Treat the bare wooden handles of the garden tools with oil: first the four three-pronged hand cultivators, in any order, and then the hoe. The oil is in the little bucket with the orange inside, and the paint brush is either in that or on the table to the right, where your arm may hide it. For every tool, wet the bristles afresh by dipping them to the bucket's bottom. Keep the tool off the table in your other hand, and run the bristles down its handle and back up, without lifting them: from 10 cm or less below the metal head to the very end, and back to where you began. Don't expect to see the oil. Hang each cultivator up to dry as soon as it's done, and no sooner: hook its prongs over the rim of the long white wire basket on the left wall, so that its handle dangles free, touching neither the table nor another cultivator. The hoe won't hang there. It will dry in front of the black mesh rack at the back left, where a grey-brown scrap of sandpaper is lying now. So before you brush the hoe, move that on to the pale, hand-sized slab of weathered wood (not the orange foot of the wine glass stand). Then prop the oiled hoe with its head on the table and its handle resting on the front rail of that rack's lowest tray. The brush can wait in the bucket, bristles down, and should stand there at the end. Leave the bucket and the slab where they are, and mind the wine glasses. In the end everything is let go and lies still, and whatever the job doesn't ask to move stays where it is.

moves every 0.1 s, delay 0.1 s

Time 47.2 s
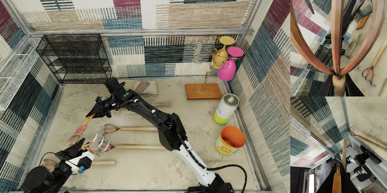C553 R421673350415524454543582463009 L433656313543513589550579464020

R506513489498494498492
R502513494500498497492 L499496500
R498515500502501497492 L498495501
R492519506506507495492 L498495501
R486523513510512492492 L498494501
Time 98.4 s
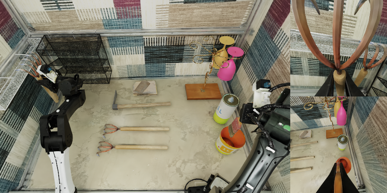C553 R586642339509567574599504485009 L362647392401487507509485598021

R521492499504511496491 L496511523479505504490
R519492500504511497491 L497511523479505505490
R519492500503511497491 L497511523479506505490
R519493499503511497491 L497511523479506505490
R519493499503512497491 L497509522480506505490
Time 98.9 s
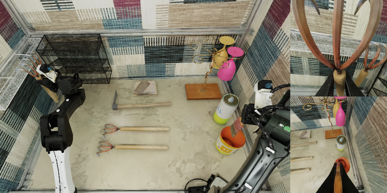C553 R587642339510566575599502485009 L361647392401488506507486599021

R517494499503511498491 L499508521482506505490
R513496499502509499491 L501508519484506504490
R509498499501507500491 L502507516487505503490
R505500499500504500491 L501506513490504502490
R502501499 L501502508493502501490
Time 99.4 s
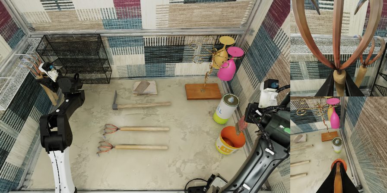C553 R592640339519563576597500476009 L360649396402484512512499599021

L501501504496501500490
hold
hold
hold
L500499498
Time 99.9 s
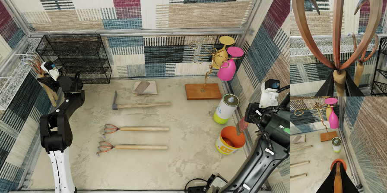C553 R592640339519563575597500475009 L360650398402484514514504599021

L500499498
L500499498
L501499498
L501499498
L500499498
L500499498
R501504502 L494499496501498500490
R503507503 L487499495
R504514506499500499491 L473499492501497501490
R506518508 L460500489501496502490
R505513508 L463500491500496502490
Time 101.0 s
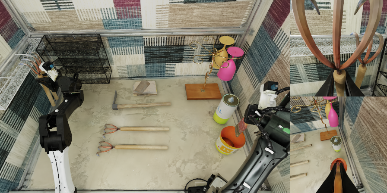C553 R593646339518565574597501475009 L355650396402484511511502599021

R504517507501500497491 L469503494
R503520508502500496491 L478507499
R502529506502500497491 L488514504499504501490
R503530505502500497491 L496519506499505501490
R505529506503500497491 L499516505499504501490
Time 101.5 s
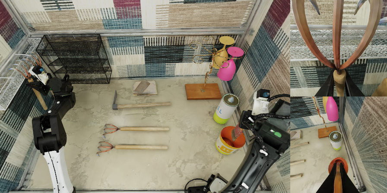C553 R593659340518567572597501475009 L346655394402484508508503600021

R505528506504500497491 L499511503500503501490
R505528507504500496491 L499506502
R504527507504500496491 L499504502
R503527507504500497491 L499502502501502501536
R503527506503500497491 L499500502501502501536
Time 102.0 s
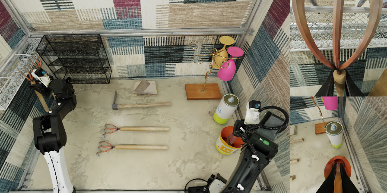C553 R593673339518567572597501475009 L346658394402485510509504600024

R503524505503500498491 L498501502501502501528
R502520505502500498491 L498502500
R502515505503500497491 L500503500
R503512506503500497491 L502503499
R502511505502500498491 L517503500499500499500
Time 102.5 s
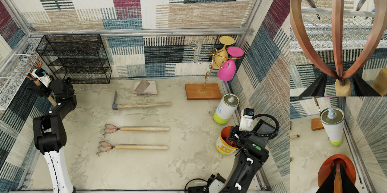C553 R593686339518567572597501475009 L346657395402483512512502599055

R501510504 L532504502499501498500
R500509502 L543506501496505497489
R499510500499501500491 L551507500493507497489
R499510499497501502491 L537502496494505498493
R499511499497501502491 L527496490494507498500
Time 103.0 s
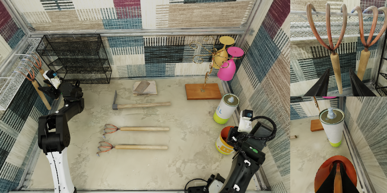C553 R593687340519563575597499476009 L362663397404485523522508597045

R499511499496501502491 L522497487492511499500
R498510498496501502491 L523502486488515499500
R498510498496501502491 L528503491487519500500
R498508498496501503491 L533508496485522500500
R498505497495501503491 L534512498484522500500
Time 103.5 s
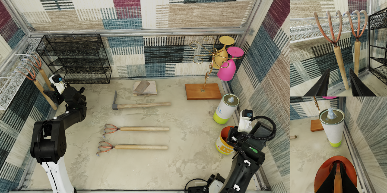C553 R593687340519563575597499476009 L369664390409490541538522590044

R498502498495501503491 L532513498484522500500
R498498498496501503491 L532513497484522500500
R498496498496501502491 L532513495483522500500
R499493499497501502491 L533513494483522500500
R499493500 L533513494484521500500
